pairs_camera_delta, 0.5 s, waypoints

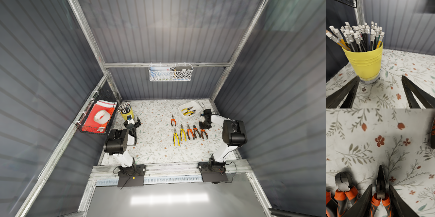R 389 192 966, 2 50 86, 100 -4 0, 32. L -288 100 915, -25 -63 73, 96 -22 14, 89. Camera 884, 0 -64 -77

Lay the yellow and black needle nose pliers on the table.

R: position x=-1 y=-28 z=-33 rotation rx=-0.1 ry=+0.6 rz=+0.3 grip=+1 | L: position x=+0 y=+0 z=+0
